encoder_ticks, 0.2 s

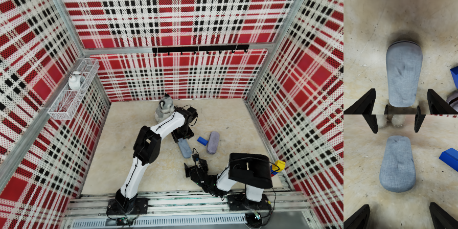R joints 72 106 18 50 46 27, 214 -45 22, 86 29 -43, 33 -95 2, 82. L joints -41 131 116 -74 1 -62, 339 5 76, 0 -2 -100, 34 -94 2, 74. Camera -135 68 881, 65 0 -76, -3 -100 -2
2864,3253,2252,2616,2576,2357,82,1578,3539,3365,1211,2056,1348,74

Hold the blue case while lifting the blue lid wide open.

2837,3297,2278,2664,2552,2335,82,1575,3556,3339,1267,2053,1362,74
